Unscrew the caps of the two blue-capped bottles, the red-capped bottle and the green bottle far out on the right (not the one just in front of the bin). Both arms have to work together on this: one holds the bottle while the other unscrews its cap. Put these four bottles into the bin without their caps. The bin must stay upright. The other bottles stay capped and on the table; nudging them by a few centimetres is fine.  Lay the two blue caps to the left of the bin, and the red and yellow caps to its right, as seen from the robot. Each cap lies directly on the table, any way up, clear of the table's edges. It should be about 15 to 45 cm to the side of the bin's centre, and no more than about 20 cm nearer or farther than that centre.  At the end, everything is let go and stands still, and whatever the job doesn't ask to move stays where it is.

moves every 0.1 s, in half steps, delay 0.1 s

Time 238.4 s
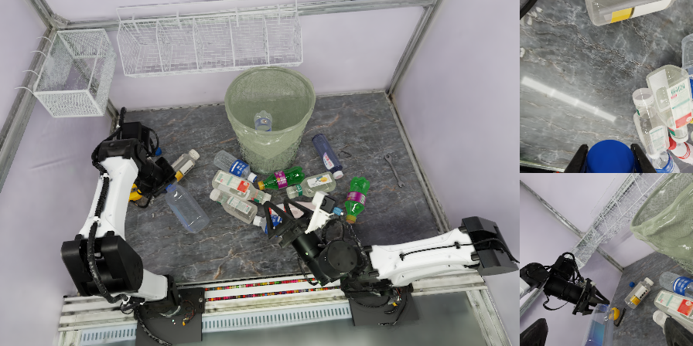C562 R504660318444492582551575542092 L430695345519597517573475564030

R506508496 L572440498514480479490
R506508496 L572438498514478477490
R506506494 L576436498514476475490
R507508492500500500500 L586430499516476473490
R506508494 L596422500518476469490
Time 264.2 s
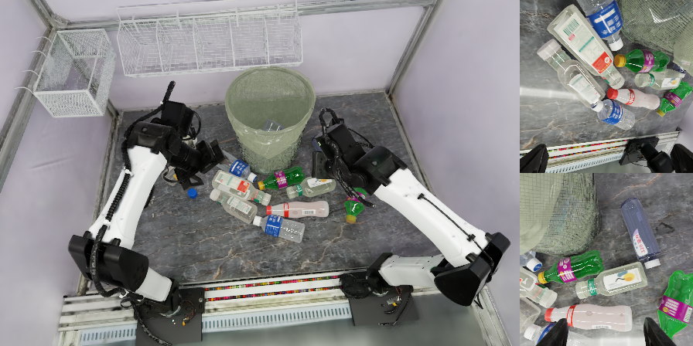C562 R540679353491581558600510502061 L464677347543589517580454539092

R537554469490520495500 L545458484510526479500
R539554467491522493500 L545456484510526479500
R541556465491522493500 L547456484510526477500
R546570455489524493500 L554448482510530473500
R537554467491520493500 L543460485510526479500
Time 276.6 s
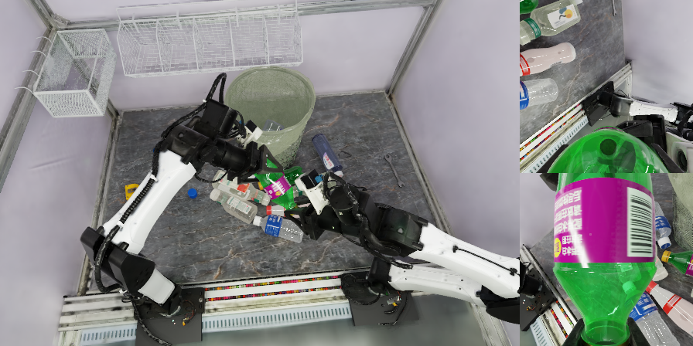C562 R512674318423551539560535572047 L503660337580560498560420493057

R502506500
R502506500 L500510500
R500506500 L502510500
R500506500 L502510500
R504500502505498512500 L492514501488492495490
R506494504510496525500 L484518505483484487490
R508488507515496537500 L478516504477476480490
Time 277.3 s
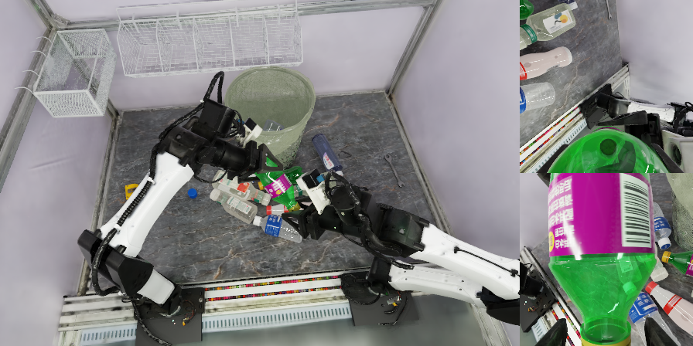C562 R513674318422549539559536572062 L503661337581559499558419493057

R500474506518494546500 L475498506480470472490
R493464508522492550500 L481482507485470467490
R493456508522494550500 L486480505487470465490
R492460503517494539500 L493478508490478471490
R492456501515496537500 L495480510492480471490
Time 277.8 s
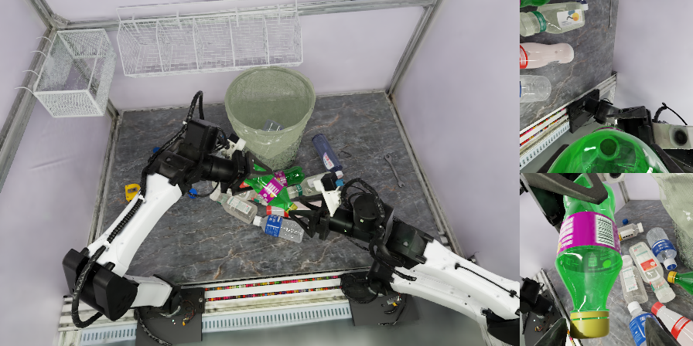C562 R516673320413526543550543575062 L497666336587549507548413514057

R496458504513496537500 L495480510492480473490
R500466504513498535500 L492488505492480473490
R504468504511500537500 L490484505492478473490
R502466502513500537500 L492482505494476471490
R504464504511502535500 L492482505496478474490
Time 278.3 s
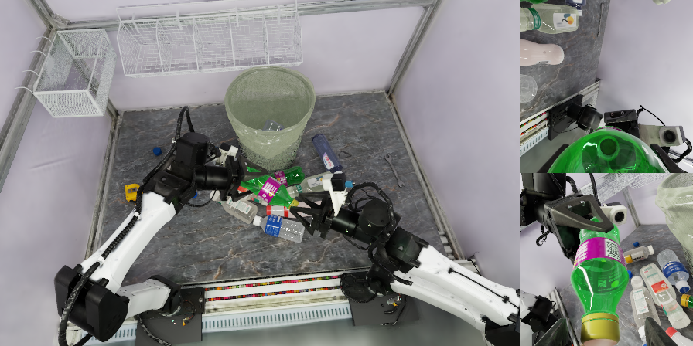C562 R516670322410507544541547578062 L495668336591539516534410526057

R504468502510500527500 L495478510500484480490
R502472500507500519500 L497476516501488488490
R502480498505500512500 L499478516503492492490
R500490496504498506500 L497486512502494496490
R500496496 L495488510502494496490
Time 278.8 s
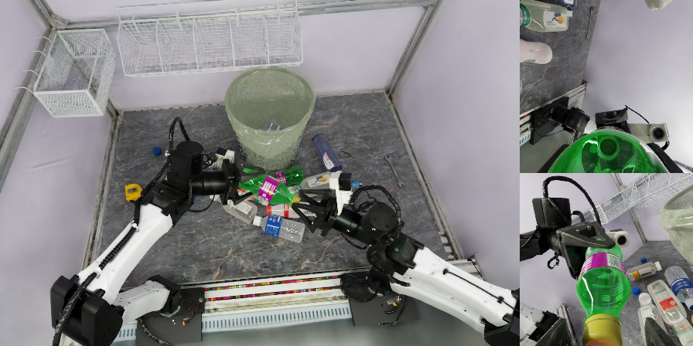C562 R516666322411495545537550579062 L495667335593531521525408530057

L495490510502496496490
L495492508
L498494504
hold
hold
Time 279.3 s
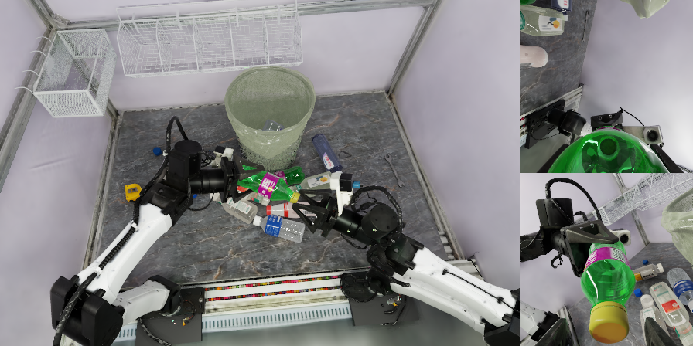C562 R516666322410493544535549580062 L495665337593530523522407529057

hold
hold
hold
hold
R491500507500502500490
R481498515500502500490
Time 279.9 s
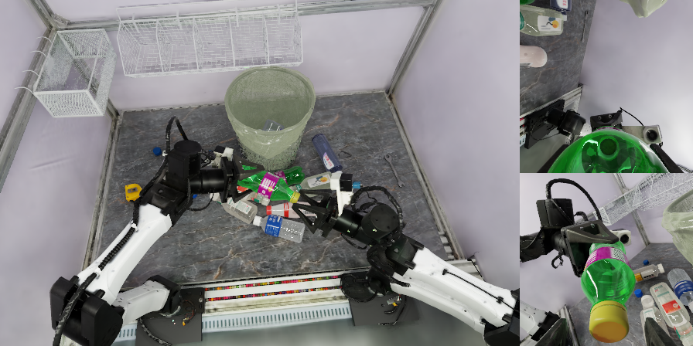C562 R516665322410493544535549580060 L495665337593529523522407529057

R483498515500500500488
R487496509500500500494
R496484502
R500480500504500504500
R500484500
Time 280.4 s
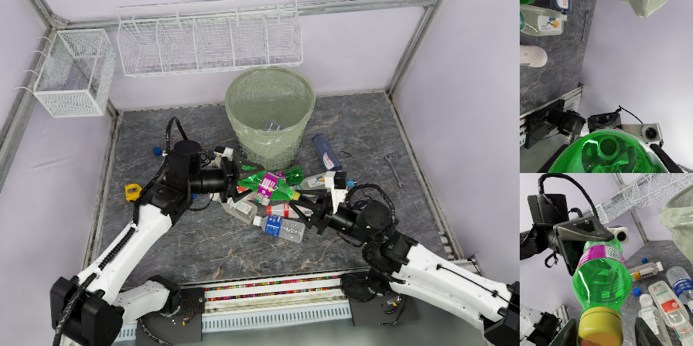C562 R514667324410495544536550579047 L495665337593529523522407529057

R500484500
R500486500
R500486500
R500486500502500504460
R500490500502500502460
R500494500500500502471
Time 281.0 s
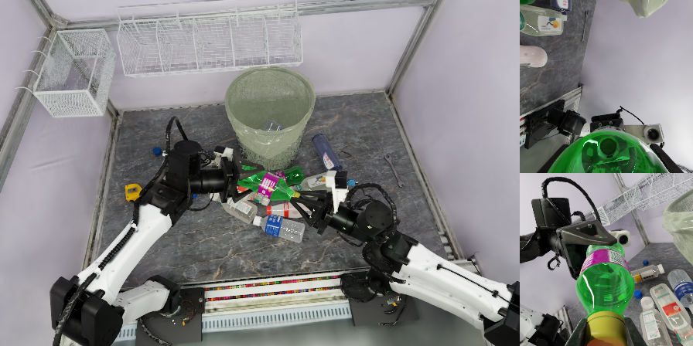C562 R514666324410493544535549580030 L495665337593529523522407529057

R500496500500502502471
R500494500500502502471
R500496500544504479490
R500496502586508459490
R500496502621512441490
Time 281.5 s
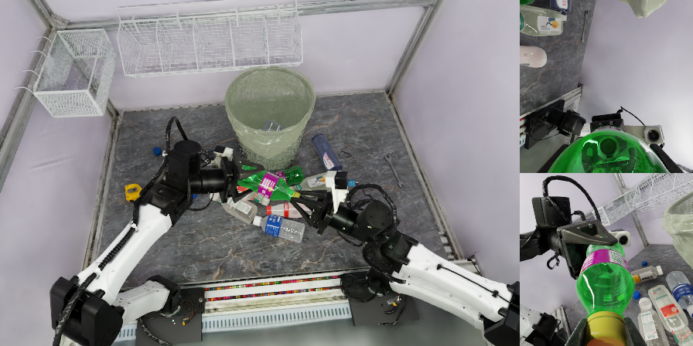C562 R514666324410493544537542583030 L495665337593529523522407529057

R500498500640512431490
R500498498650514426490
R500498500654514424490
R502498500657516422490
R504498500657516422490
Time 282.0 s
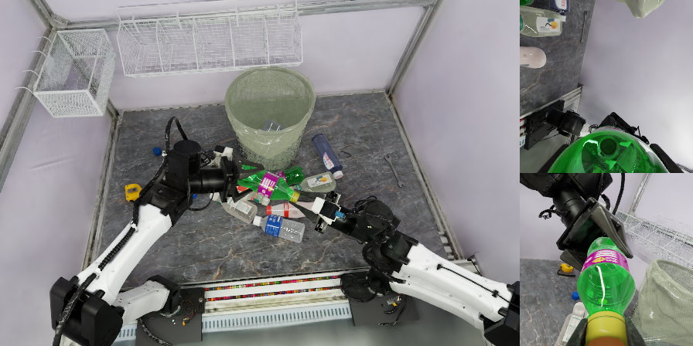C562 R514665324410493543541455579030 L495665337593529523522407528057

R504498500657516422490
R504498500656516424490 L500504498
R504496498659514422490 L500504498
R504496496659514422490 L504504496
R511496493617510445490 L504504494
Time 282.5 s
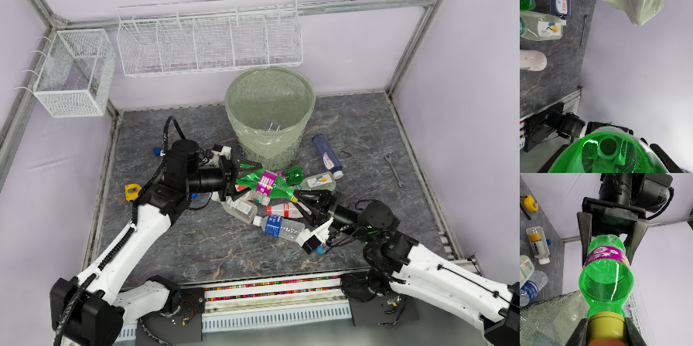C562 R515665324411494545508400503030 L494665338592529525521407529057

R517498489573506466490 L504504494
R515500491539502483490 L502504496
R517502491521502492490 L500504500
R520502496512504495490 L498504504
R522502496508504499490 L496506506
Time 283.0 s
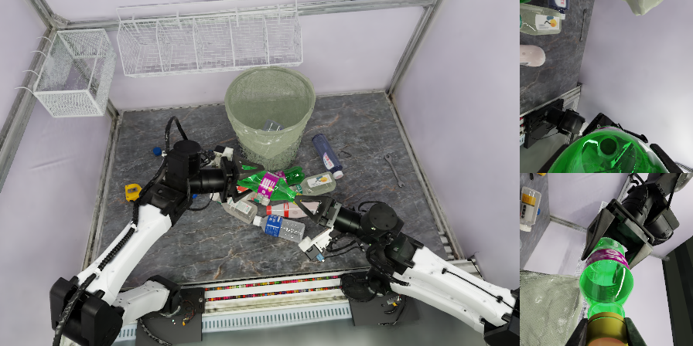C562 R516665322410494543490407466030 L495664337593529523522407529057

R522504496506504498490 L498504504
R520506496 L498504504
R510520495 L500500504
R504530498497500492490 L500496506
R500536500495498490490 L502494506
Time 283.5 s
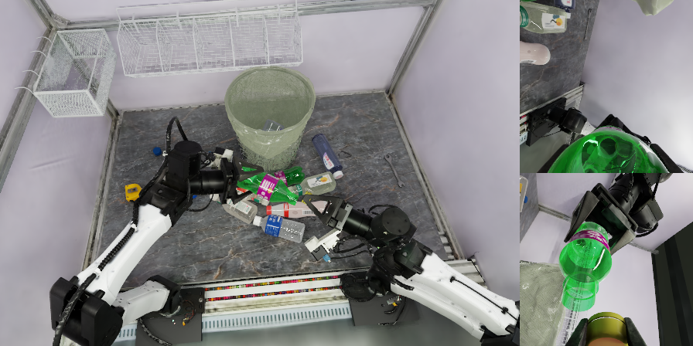C562 R521661321411488545493408461030 L494666336593531522523408531057

R498538500495498490490 L502494506
R498536500495500490490 L502492504
R498536500495500492490 L502492504
R498534500495500492490 L502492502
R498528502496500494490 L500494502
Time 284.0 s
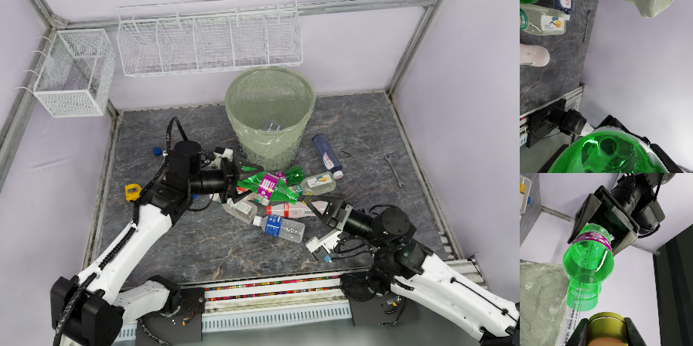C562 R521662321411490545491408461030 L494666337593530523523407530057

R498518500
R500508500
hold
hold
hold
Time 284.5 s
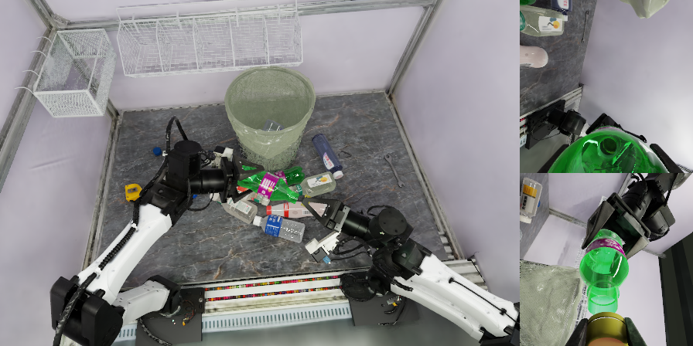C562 R521665321411493545489408463030 L495665337593530523522407529057

hold
R507492513486506497490 L499488514509496507490
R516488525470514494490 L498480528517494511490
R521474542458520493490 L496462552531490518490
R526464558452528492490 L493450568538488521490
R521476568449528490490 L490446575542488523490
R518488572447528488490 L488450577542486523490
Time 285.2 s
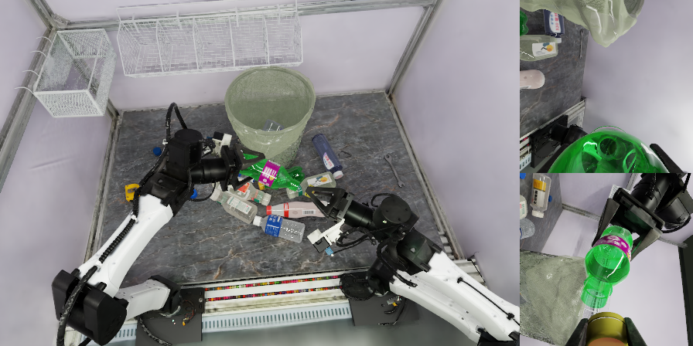C562 R523660327415504553483404479030 L495659345590531531527405517057

R514498553457522491490 L487466559532488521490
R514496555458520493490 L485466559532486521490
R515494561458520493490 L483460565532486521490
R513488559466520495490 L485462559529486518490
R511492561466518497490 L485458559531486518490
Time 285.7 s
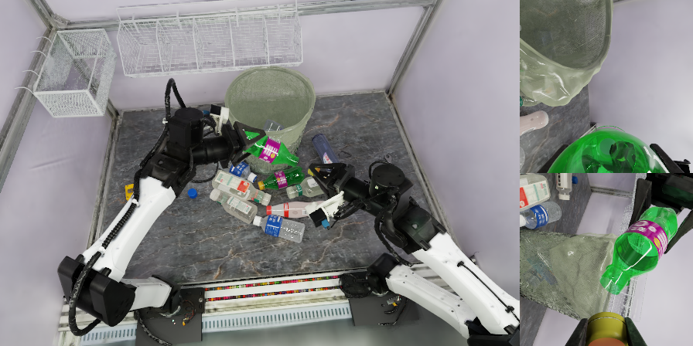C562 R526659341426525563474404507030 L494651357584532544537407498057

R513502563462516497490 L483460557530486520490
R515496561466516497490 L486462553529488518490
R515498565468516499490 L486466555528488520490
R513514565466516499490 L484470553526488522490
R517514564468516499490 L484470553526488522490
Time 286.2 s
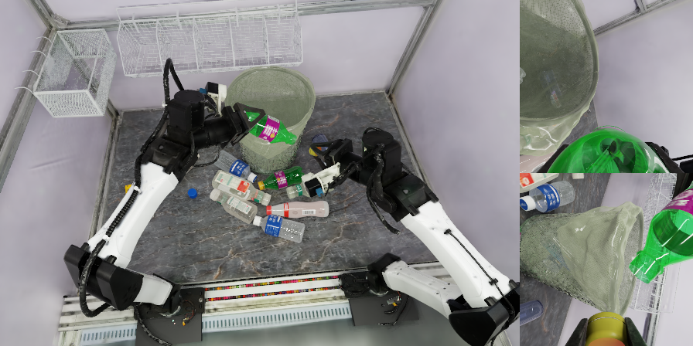C562 R529660355436541565471409530030 L494643367578531554546413484057

R519516568468516499490 L482476551524490524490
R523522566466516499490 L480482551524490526490
R525524566466518501490 L480488551522490528490
R531532563466518501490 L480498547520492530490
R533536559466518501490 L480504545519492534490
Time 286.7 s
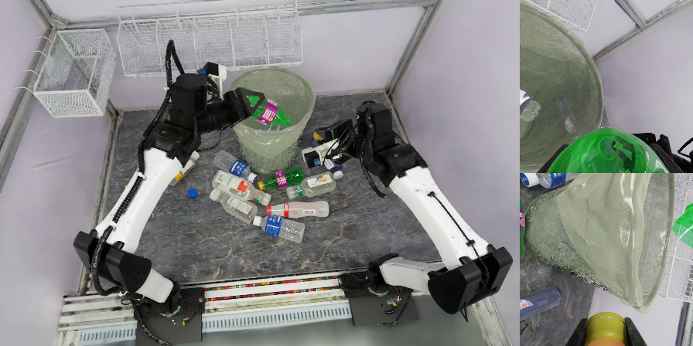C562 R534666371446556563474418550030 L492639377571532562557422474057

R536536557466518501490 L481506543517494533490
R540538555464518501490 L483514541515496535490
R542542551464518501490 L485520539513496537490
R545544546464518501490 L487526537511498537490
R547548542464518501490 L489532535509498539490
